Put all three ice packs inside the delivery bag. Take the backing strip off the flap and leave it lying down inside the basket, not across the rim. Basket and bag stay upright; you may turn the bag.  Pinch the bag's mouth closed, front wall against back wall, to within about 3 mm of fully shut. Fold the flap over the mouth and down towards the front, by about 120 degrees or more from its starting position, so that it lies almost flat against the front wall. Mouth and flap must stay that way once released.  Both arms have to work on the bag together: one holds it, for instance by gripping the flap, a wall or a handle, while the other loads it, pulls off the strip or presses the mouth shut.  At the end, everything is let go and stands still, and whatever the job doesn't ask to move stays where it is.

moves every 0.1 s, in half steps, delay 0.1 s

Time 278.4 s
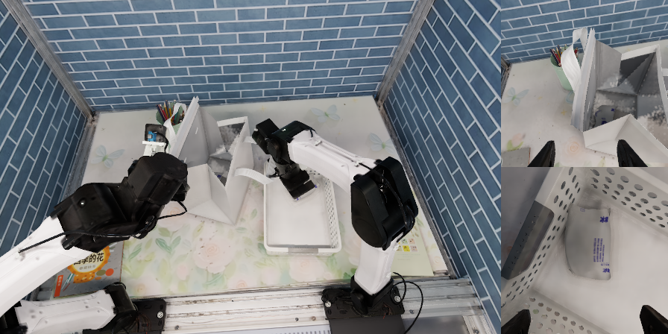C556 R530690363523595521550507414091 L456633339498549587600509497053

R510504496494502492500
R508504498494502492500
R508504498494500492500
R506504498496500494500
R506500498
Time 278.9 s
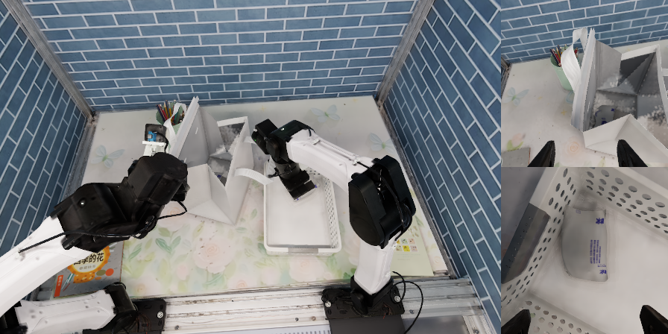C556 R531691363525595519549504413091 L456633339498549587600509497053

hold
hold
hold
hold
hold
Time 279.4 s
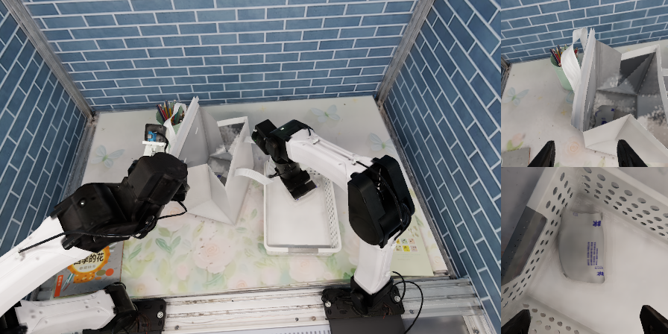C556 R532691363527595518549503413091 L456633339498549587600509497053

R503528512500498504500
R505552524500494508500
R511572527500496506500
R513580519498496506500
R510574508496496504500
R510562500496498506500
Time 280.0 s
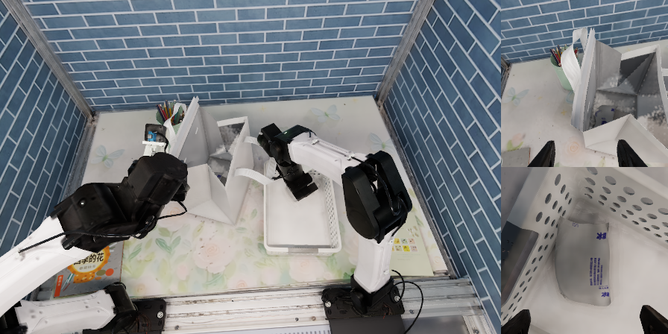C556 R535700365527595517549502413091 L456633339498549587600509497053

R504544500498498506500
R500528498498498506500
R494516500500498506500
R492524504500496506500
R494532508502496508500
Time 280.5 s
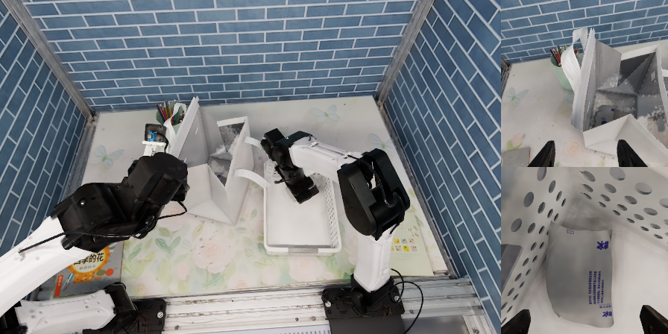C556 R537705366527595517549502413091 L456633339498549587600509497053

R496532506502496506500
R498534504500496506500
R498532502500496506500
R500532502498496506500
R502532496496498504500
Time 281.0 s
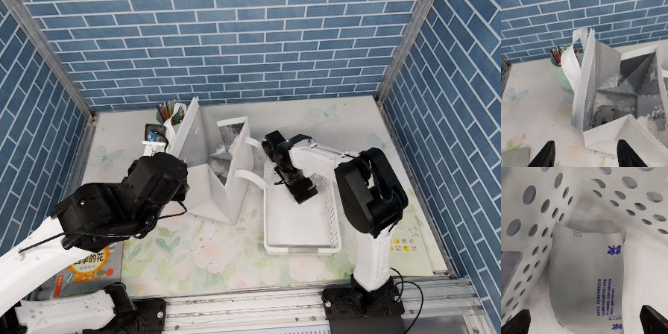C556 R537709368526595519549503413091 L456633339498549587600509497053

R502530494496498504500
R504530492496500504500
R506530490496500504500
R504524492496500504500
R500520494496498504500
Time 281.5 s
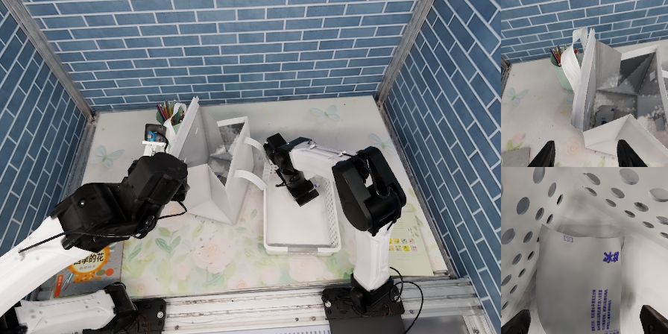C556 R539712367527595517549502413091 L456633339498549587600509497053

R496516496498498506500
R496514496498498506500
R496514496498498506460
R496514496498498506460
R498512494498498504460
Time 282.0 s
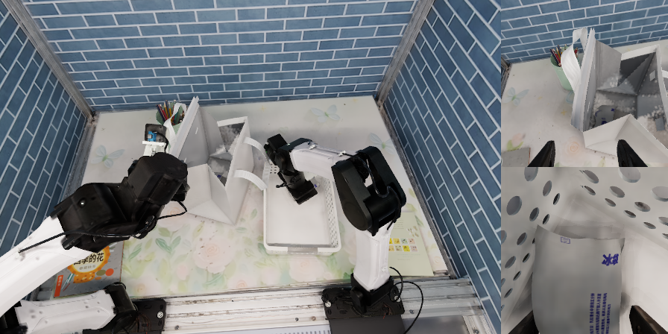C556 R539713367527595517549502413064 L456633339498549587600509497053

R500510492496498502460
R498510492496498502460
R498508492496498502460
R498508492496500502460
R500508492
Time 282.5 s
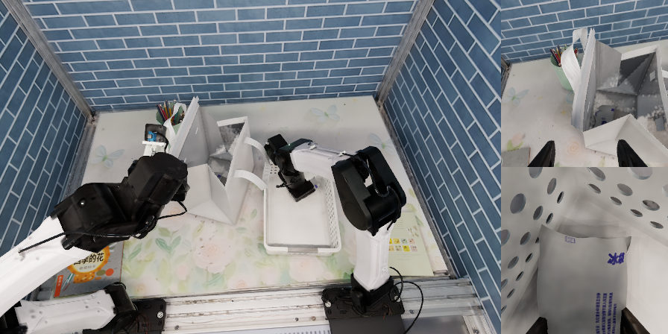C556 R538713367526595518549503413053 L456633339498549587600509497053

R498508492
R498506492
R500506492
R500506492
R500506492
R498506492
R498506492
R499484474492502498490
R498460458486506495490
R484428449486504495490
R477396443488504493490
R472368457498504496490
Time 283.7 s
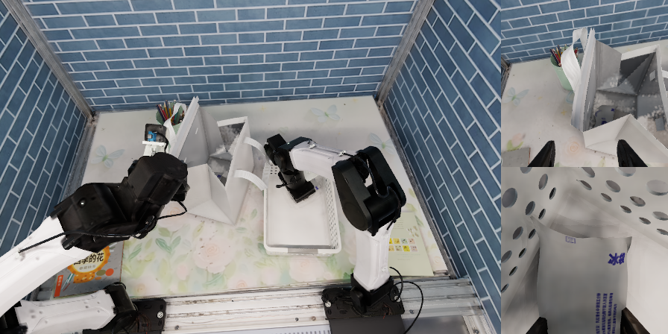C556 R538711364527595512549497413053 L456633339498549587600509497053

R477346479510504498490
R510340500514512503490
R538348510514518507490
R537346516519516513490
R523338517523512519490
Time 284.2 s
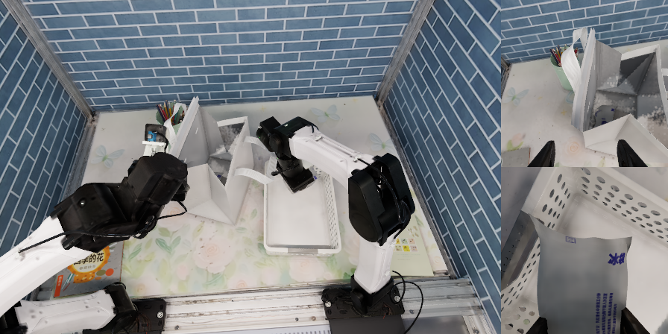C556 R535689364525596514547501412053 L456633339498549587600509497053

R487330513531500527490
R465326512535492532490
R446338505534482536490
R432346503534476538490
R414364498532470538490
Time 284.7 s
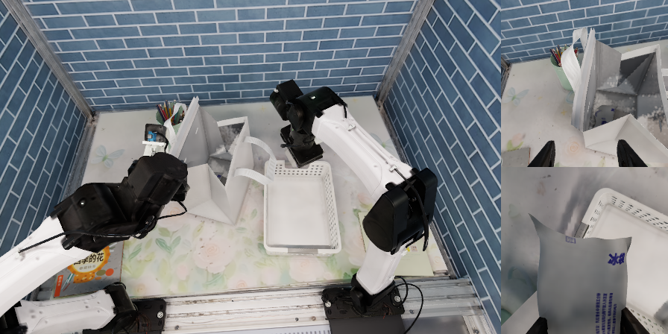C556 R531663369507595531544525414053 L456633339498549587600509497053

R404372496532466538490
R402388493528466535490
R404396496528466535490
R418410500527472531490
R414418502525472529490
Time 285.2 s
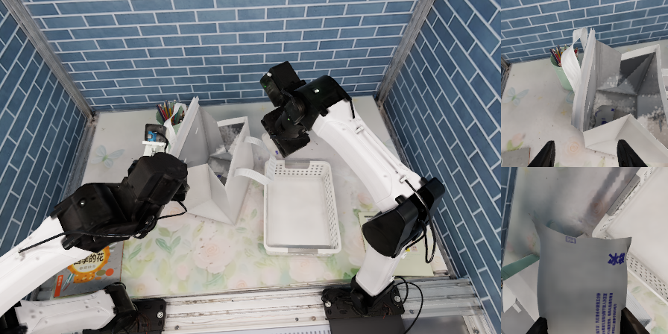C556 R515648369482590540554542427053 L456633339498549587600509497053

R408422504525472529490
R408424506525472529490
R402432505525472529490
R404434505523472529490
R406434506525474529490
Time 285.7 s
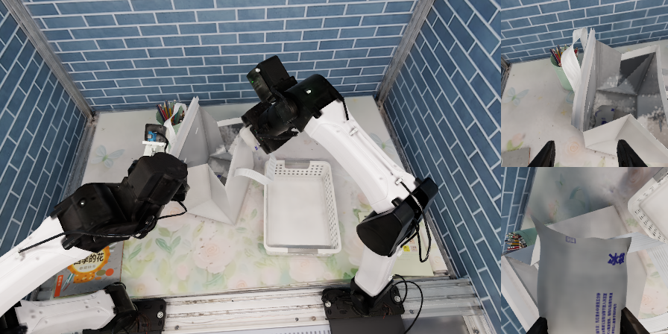C556 R500643368465585540559553440053 L456633339498549587600509497053

R426436507523480525490
R436440505521486521490
R442444505519488519490
R444448505517490517490
R448452504515490517490
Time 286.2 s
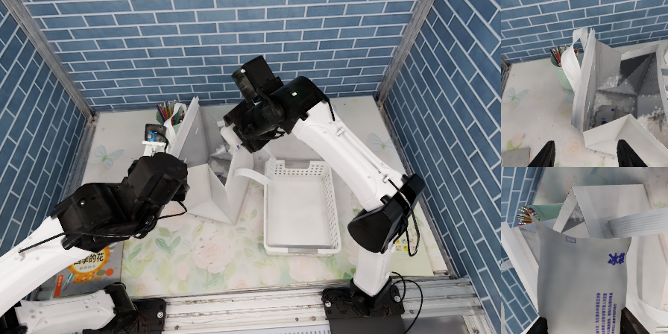C556 R489641367455581539562559448053 L456633339498549587600509497053

R456450506515492517490
R460450504515494517490
R462448504517494517490
R462446504517494517490
R460448504515494517490
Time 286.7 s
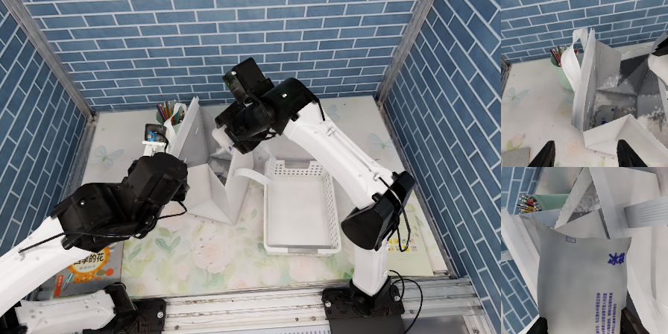C556 R484642367453580537563560451053 L456633339498549587600509497053

R466448506515496515490
R472450505515496515490
R478448505515498515490
R482448505515498515490
R482448503515498513490
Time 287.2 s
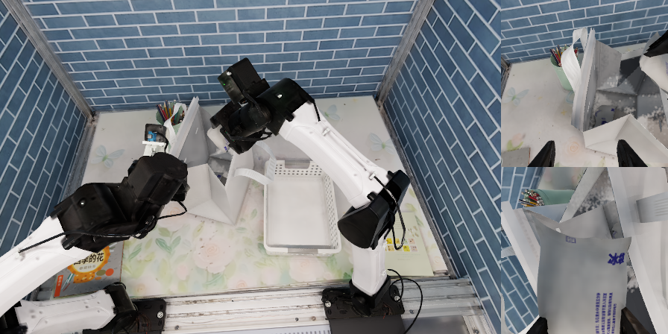C556 R481642367451579537563561452053 L456633339498549587600509497053

R482450503513498513490
R486452503513498513490
R490464504510500508490
R498482502506500504490
R502488500
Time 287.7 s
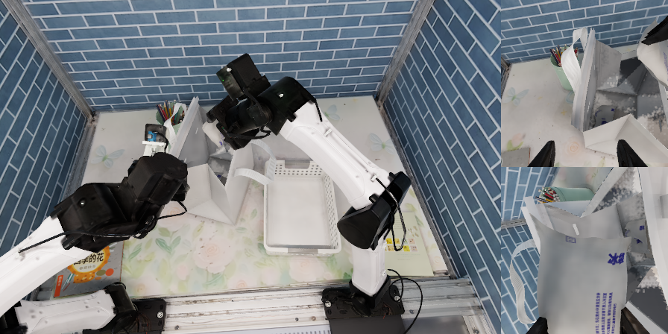C556 R479637368447575540560567456053 L456633339498549587600509497053

R502492500
R504494498
R504494498
R504496498
R504496498
R504496498
R504496498
R504496498
R502496498
hold
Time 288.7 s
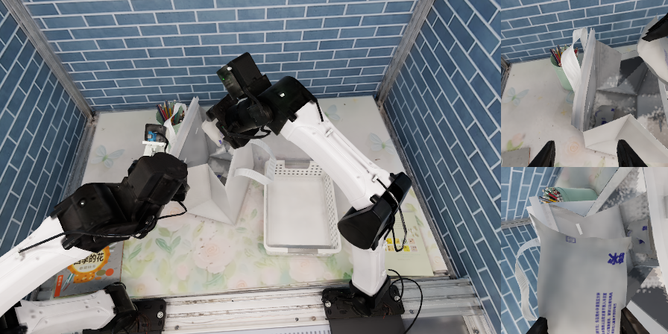C556 R479636368446574541560568457053 L456633339498549587600509497053

hold
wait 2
R480520505498502494490
R457538510497504486490
R449566510493502482490
R451608512483500473490
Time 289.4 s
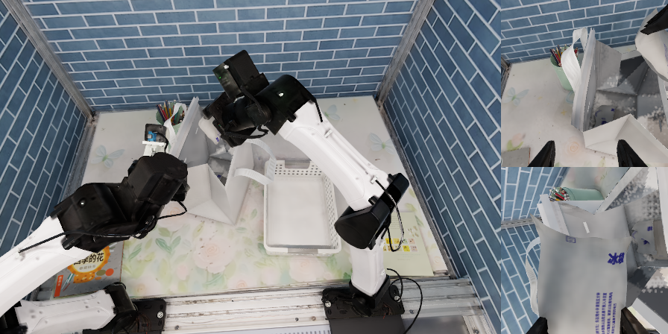C556 R476633368446572544560569460053 L456633339498549587600509497053

R478614509479502473490
R486612509479502473490
R488606505481500475490
R490582504487500481490
R482594499485494479490
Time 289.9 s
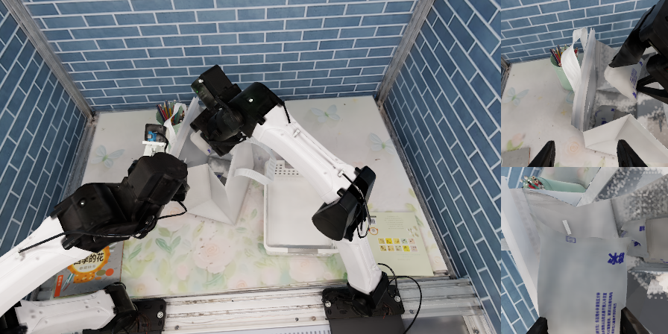C556 R470647369455581537568558456053 L456633339498549587600509497053

R476606497483490477490
R468620500481488477490
R464630502481486479490
R478630495479484479490
R493626488477482481490
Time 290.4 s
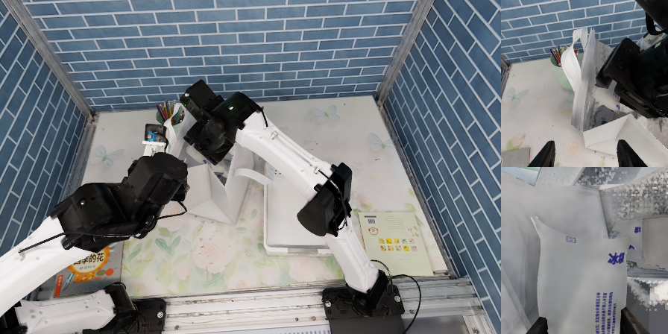C556 R465662370460587530575550457053 L456633339498549587600509497053

R499600488481486485490
R509608484479484481490
R517614479477482477490
R521616477477482475490
R525630469473476469490
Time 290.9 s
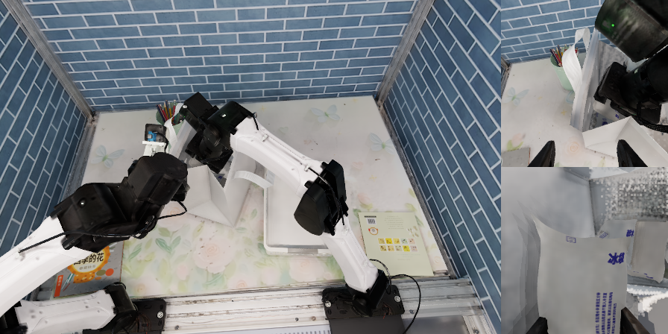C556 R465672368465591524582542462053 L456633339498549587600509497053

R530644463468472464490
R526638463467476468490
R526640461465480468490
R526638461463484470490
R526636461463486470490
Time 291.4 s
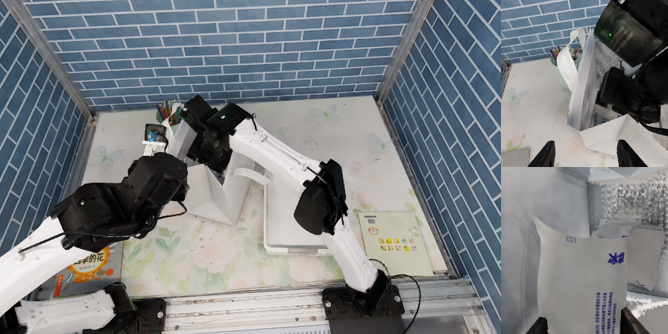C556 R466674368467591523587539470053 L456633339498549587600509497053

R524636461463488472490
R530650459459484468490
R530650459459484468490
R530650457459484468490
R528648457459488468490
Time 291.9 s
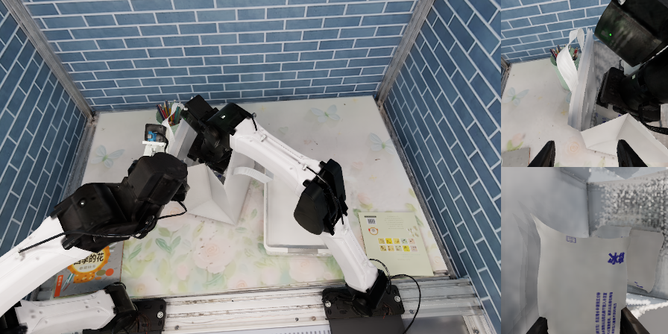C556 R466674369467592523588539473053 L456633339498549587600509497053

R526648457459488468490
R526648457459488468490
R526648457459488468490
R528648457459490468490
R528648455459490470490
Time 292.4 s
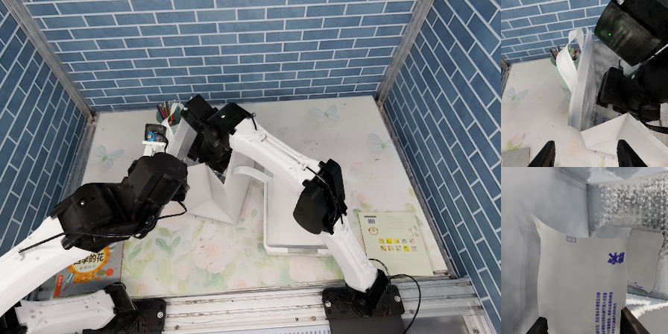C556 R466674369467592523588538473053 L456633339498549587600509497053

R528648455459490470490
R528648455459490468490
R528648455459490468490
R528646455459490468490
R528646455459490468490
R500500500500500500490
hold
R502508498
R504508498
R506508498490516502514
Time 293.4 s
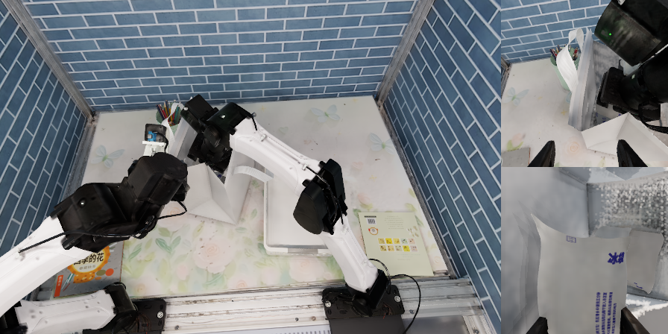C556 R466674369467592523589538474053 L456633339498549587600509497053

R508508496484532503513
R502504496482540507512
R498504496482540509500
R500508496484530505500
R502516494486520501500
